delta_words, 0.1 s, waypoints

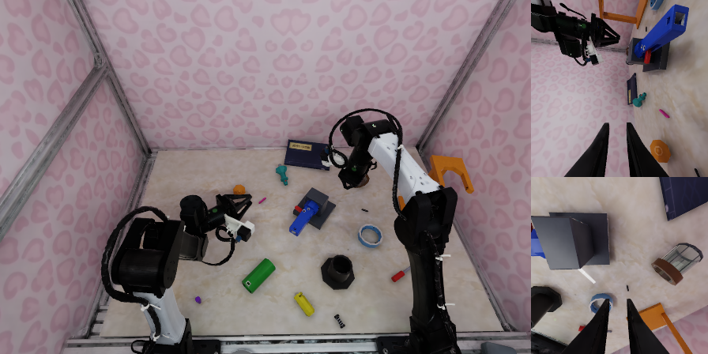R 265 730 565, -1 100 10, 59 -7 80, 23. L -59 727 497, 81 9 57, -2 99 -13, 24. Camera 871, 0 78 63, 100 0 0

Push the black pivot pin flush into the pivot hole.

R right 56 down 60 near 2 tipnear 9 ccw 9 tipright 10 open 1 L down 1 tipaway 0 open 1
